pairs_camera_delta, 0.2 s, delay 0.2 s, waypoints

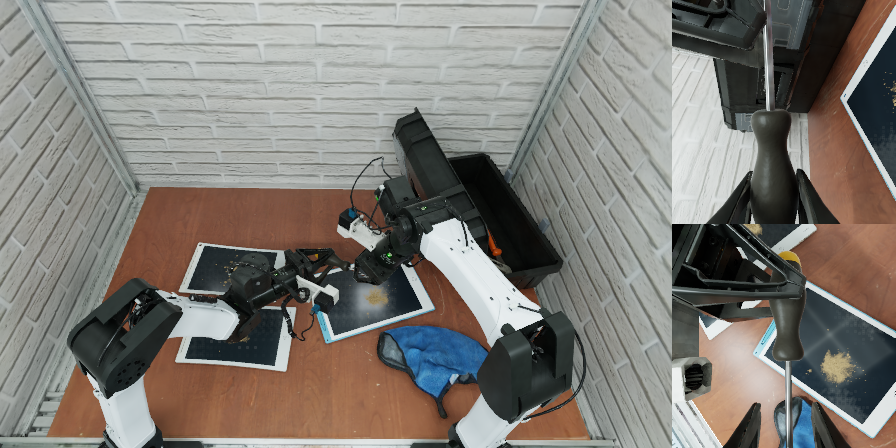R 57 98 803, -43 46 78, 61 -49 62, 36. L -16 75 860, 83 -39 40, 4 76 65, 30. Camera 885, 1 -63 -77

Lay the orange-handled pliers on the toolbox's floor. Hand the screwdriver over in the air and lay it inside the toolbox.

R: position x=-6 y=+1 z=+14 rotation rx=+1.1 ry=+0.3 rz=+0.4 grip=-1 | L: position x=+0 y=+0 z=+0 rotation rx=-0.3 ry=-0.1 rz=-0.2 grip=-30
